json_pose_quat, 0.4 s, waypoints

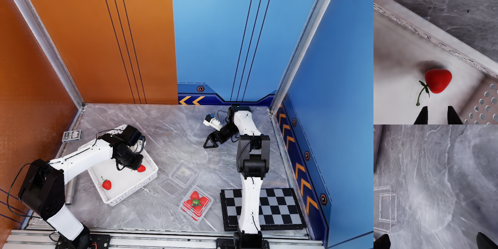R 438 -196 80, -6 63 -77, 72 -51 -47, 93. L 307 143 83, 19 -11 -98, -35 -94 3, 22. Camera -141 -108 920, 64 3 -77, 3 -100 -1
{"right": {"position": [0.438, -0.196, 0.080], "rotation": [0.320, -0.863, -0.375, -0.107], "gripper": 0.093}, "left": {"position": [0.307, 0.143, 0.083], "rotation": [0.036, 0.978, -0.175, 0.105], "gripper": 0.022}}

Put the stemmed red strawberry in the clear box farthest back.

{"right": {"position": [0.438, -0.196, 0.081], "gripper": 0.022}, "left": {"position": [0.319, 0.135, 0.030], "rotation": [0.036, 0.979, -0.174, 0.102], "gripper": 0.054}}
